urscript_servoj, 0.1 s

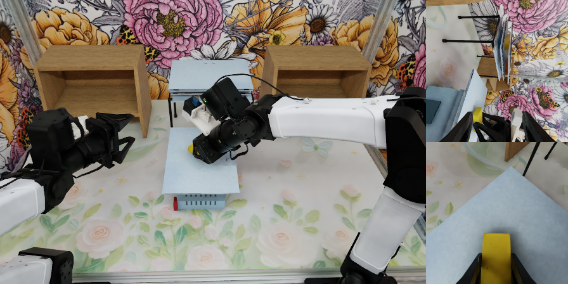R joints 48 93 69 -26 2 2, 294 16 161, 45 46 -76, 71 -70 0, 29. L joints -8 50 22 18 26 -85, 300 185 225, 81 -57 -17, 14 -10 99, 60. Camera -246 11 664, 75 -3 -66, -3 -100 2
servoj([0.8294, 1.6275, 1.2085, -0.4531, 0.0282, 0.0376]) # right
rq_move(172) # right
servoj([-0.1425, 0.8719, 0.3796, 0.3059, 0.4570, -1.4877]) # left
rq_move(86) # left

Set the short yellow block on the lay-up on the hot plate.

servoj([0.8330, 1.6307, 1.2010, -0.4440, 0.0299, 0.0401]) # right
rq_move(62) # right
